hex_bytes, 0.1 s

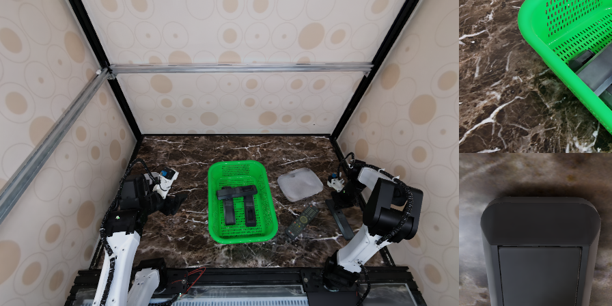R 480 841 407, -2 100 -4, 98 3 18, 7. L -185 658 374, 45 57 68, 83 0 -55, 72. Camera 881, 1 76 65, 100 -1 0

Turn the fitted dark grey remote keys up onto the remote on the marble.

7F28038057E78238067AA80080080080080080038A
